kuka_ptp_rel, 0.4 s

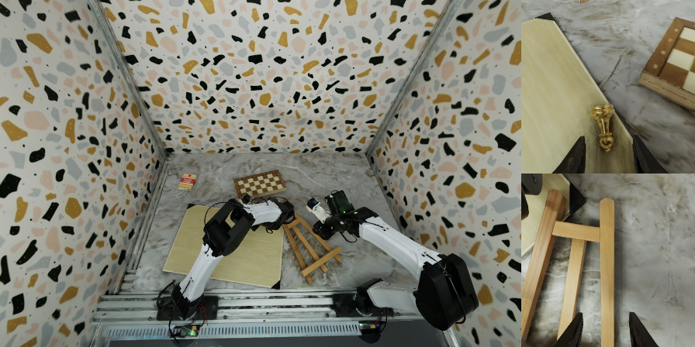R joints 22 74 46 -38 -7 -15, 258 -179 90, 32 25 -91, 62 -78 0, 42. L joints -48 131 89 -61 -54 -104, 351 112 35, 52 63 -58, 76 -65 -2, 41. Camera -117 75 888, 63 -3 -77, -2 -100 2

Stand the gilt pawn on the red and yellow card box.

R: GRIP(41.5)
L: PTP_REL {A1 0.33, A2 0.73, A3 -0.86, A4 2.01, A5 -0.07, A6 0.52}
L: GRIP(39.9)
